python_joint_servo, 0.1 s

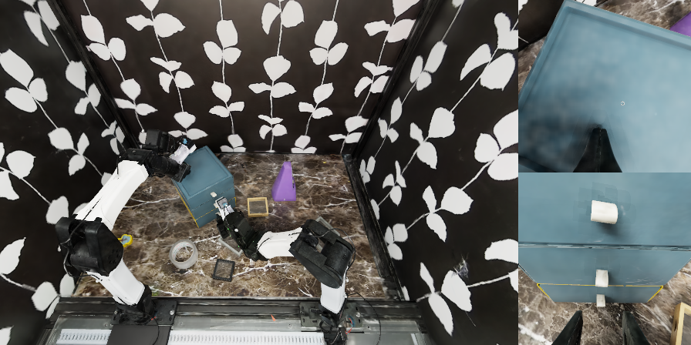R joints 57 105 50 31 19 7, 316 74 117, 75 53 -40, 58 -81 1, 38. L joints -7 98 94 -52 12 20, 429 207 233, 49 -30 -82, -53 -85 -1, 0. Camera -124 -57 904, 64 -1 -77, 1 -100 2
right.servo_j([0.994, 1.835, 0.865, 0.542, 0.335, 0.130])
right.gripper.move(0.038)
left.servo_j([-0.126, 1.716, 1.641, -0.910, 0.211, 0.356])
left.gripper.move(0.000)

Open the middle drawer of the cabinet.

right.servo_j([0.989, 1.868, 0.907, 0.524, 0.337, 0.134])
left.servo_j([-0.131, 1.733, 1.629, -0.923, 0.207, 0.352])
